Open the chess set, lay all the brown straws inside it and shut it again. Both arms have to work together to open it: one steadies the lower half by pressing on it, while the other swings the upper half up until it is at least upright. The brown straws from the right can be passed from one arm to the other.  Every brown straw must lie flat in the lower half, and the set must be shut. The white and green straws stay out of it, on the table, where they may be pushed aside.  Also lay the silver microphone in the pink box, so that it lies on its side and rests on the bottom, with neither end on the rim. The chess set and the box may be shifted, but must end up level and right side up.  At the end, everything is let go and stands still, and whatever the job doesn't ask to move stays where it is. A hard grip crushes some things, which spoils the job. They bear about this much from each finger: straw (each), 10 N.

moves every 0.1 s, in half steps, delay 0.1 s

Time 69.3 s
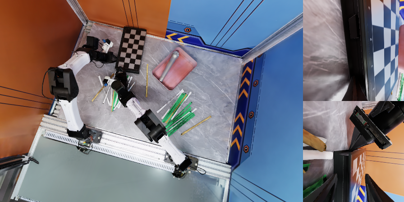C581 R449713339482529594502405530053 L442721361568571519573435478000

R496484500 L499514493
R497486501 L497514492
R497486501 L497514492
R498488499 L497514492
R498490499 L499514493
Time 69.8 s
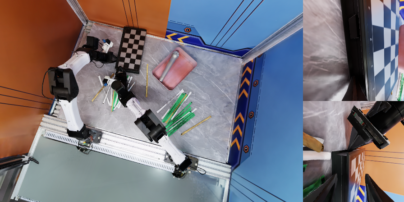C581 R449712340482528594503404529053 L442721361568571519573435478000

R498490499 L497514492
R498490499 L497514492
R498490499 L499514493
R498492499 L499514493
R498492499 L497514492
R498492499 L499514493
R498492499 L497514492
R498492499 L497514492
R498494499 L497514492
L497514492
L499514493
L497514492
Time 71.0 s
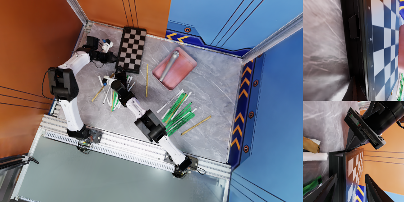C581 R448711340482527595504404528053 L442721361568571519573435478000

R500504500 L497514492
L499514493
L497514492
R500504500 L497514492
L497514492
L497514492
L497514492
L497514492
L497514492
L497514492
L497514492
L497514492
R502504501 L497514492
R501504498 L497514492
R501504498 L497514492
R506514502 L499514493
R507526505 L497514492
R514528508 L497514492
R517528511498502499500 L497514492
R521528513 L497514492
R526530515498504499500 L497514492
R530532517498506499500 L497514492
R530532517 L497514492
R528532516 L497514492
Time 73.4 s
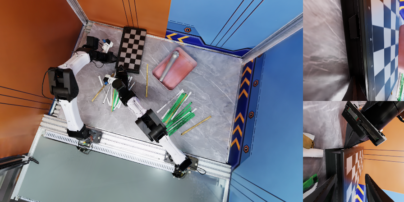C581 R450710341483527595504404528053 L442721361568571519573435478000

R528532516498504499500 L497514492
R521534513 L497514492
R516532509 L497514492
R512534507 L497514492
R515534506 L497514492
R513528505 L497514492
R511520505 L497514492
R511512505 L497514492
R509506504 L497514492
R509506504 L497514492
R509508504 L497514492
R509508504 L497514492
R509508504 L497514492
R509508504 L497514492
R509508504 L497514492
R509506504 L497514492
R509506504 L497514492
R509506504 L497514492
R507506503 L497514492
R507506503 L497514492
R507504503 L497514492
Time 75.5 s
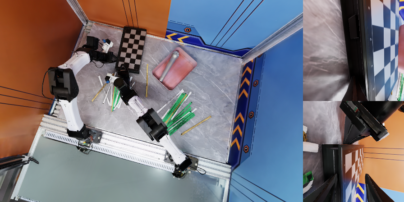C581 R453711343484527595505404528053 L443721362568571519573435478000

R507504503 L497514492
R506504502 L497514490
R506504502 L497514490
R504504502 L497512492
R504504502 L497512492
R504504502 L497512492
R504504502 L497512492
R504504502 L497512492
R504502502 L497512492
L497512492
L495512491
L495512491
R500502500501500498494 L495512491
R500502500501500498494 L495512491
R500502500501500498488 L495512491
R500498500503500499488 L495512491
R499496502502500501488 L495512491
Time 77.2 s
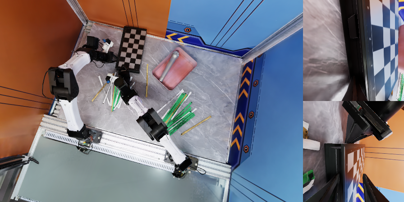C581 R453712343485529595504405530041 L443721362568570519573435477000

R499492502504500502488 L496512490
R499488502504500502488 L494512489
R499486502506500502488 L494512489495500502500
R497484503505500504488 L494512489495500502500
R497484503505500504488 L495512487495500502500
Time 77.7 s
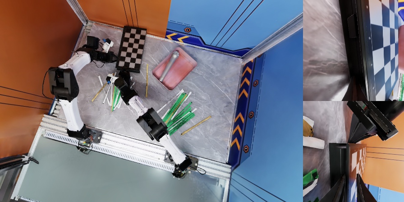C581 R454713343485530594503405530019 L443721362568570520573436477000

R497484503505500504490 L495512487492500503500
R497480503505500504493 L495512487492500503500
R497478503505500504495 L495512487492500503500
R497478503505500504495 L495512487492500503500
R497478503505500504495 L495512487492500503500
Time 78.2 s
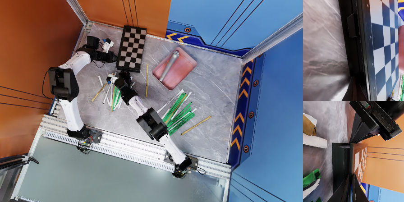C581 R454714343486530594502405531007 L443721362568570520573436476000

R501458503516506530495 L495512487492500503500
R507438503526512554504 L495512487493500501500
R515428500528518570500 L495512487492500503500
R525426497527522578500 L495512487492500503500
R535428495520528584500 L493512484492500503500
